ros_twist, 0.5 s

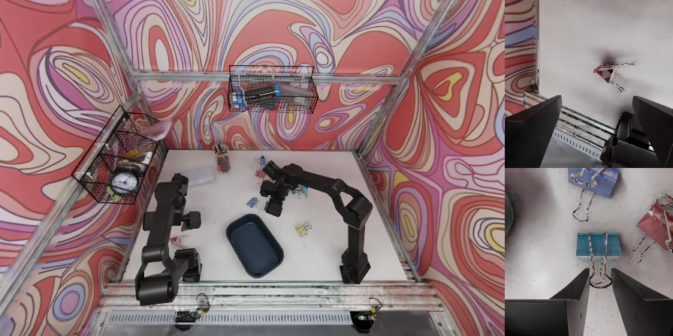R 286 -25 51, 5 16 -99, 95 -31 0, 17. L 112 377 139, -10 33 -94, 21 -92 -34, 69. Camera -206 81 883, 64 0 -76, 1 -100 1

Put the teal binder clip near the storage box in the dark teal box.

right_twist: {linear: {x: -0.039, y: 0.036, z: 0.180}, angular: {x: -0.01, y: 0.01, z: -0.09}}
right_gripper: {position: 0.000}
left_twist: {linear: {x: 0.000, y: 0.000, z: 0.000}, angular: {x: 0.00, y: 0.00, z: 0.00}}
left_gripper: {position: 0.070}
